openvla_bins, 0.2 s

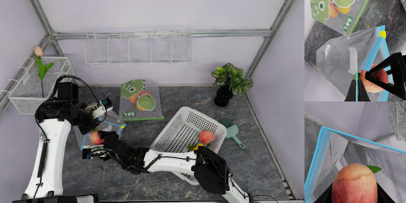R -228 164 768, -72 -26 64, 13 -96 -25, 60. L -231 81 721, 21 22 95, 53 79 -30, 1. Camera 872, 0 -64 -77

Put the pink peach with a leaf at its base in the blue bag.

128 128 128 129 128 128 143 128 128 128 128 128 128 0
